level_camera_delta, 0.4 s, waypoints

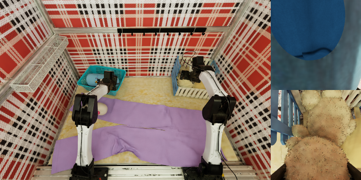R 400 641 647, 8 82 57, 98 5 -21, 89. L -178 711 677, 7 62 78, 15 -78 60, 67. Camera 797, 0 77 64, 100 0 0

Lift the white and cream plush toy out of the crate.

R502512506499501500500 L499442500512500498459
